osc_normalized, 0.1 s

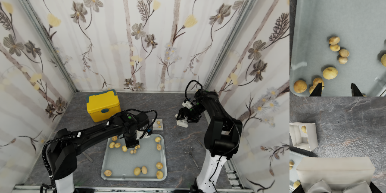R 391 -296 116, 2 43 -90, 0 -90 -43, 72. L 237 20 106, 0 -1 -100, -94 -33 0, 38. Camera -44 -50 803, 68 0 -73, 1 -100 1

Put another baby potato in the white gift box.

[0.000, 0.000, 0.000, 0.000, 0.000, 0.000, -0.46, 0.000, 0.000, 0.000, 0.004, 0.003, 0.002, 0.18]
